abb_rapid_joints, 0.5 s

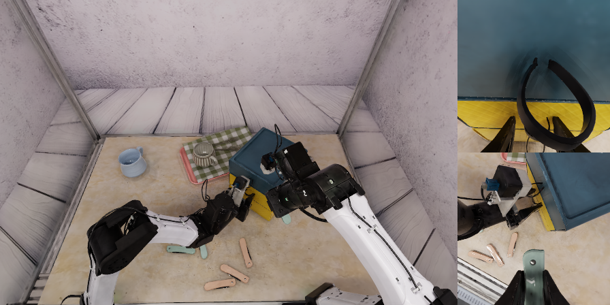R joints 29 68 84 -78 0 1, 229 -182 278, 40 22 -89, 46 -89 -1, 23. L joints -55 117 59 40 -17 -6, 352 -117 120, 76 -59 -28, -61 -79 0, 38. Camera -133 -57 890, 66 0 -75, -1 -100 -1
T_ROB_R: MoveAbsJ [29.4,68.5,83.7,-77.7,0.1,0.7], vmax, fine, tool0;
T_ROB_R: g_MoveTo 23.2;
T_ROB_L: MoveAbsJ [-55.4,116.8,59.3,39.6,-16.6,-6.2], vmax, fine, tool0;
T_ROB_L: g_MoveTo 38.2;

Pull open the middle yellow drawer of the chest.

T_ROB_R: g_MoveTo 18.0;
T_ROB_L: MoveAbsJ [-55.4,117.0,59.6,39.2,-15.9,-6.2], vmax, fine, tool0;
T_ROB_L: g_MoveTo 19.3;
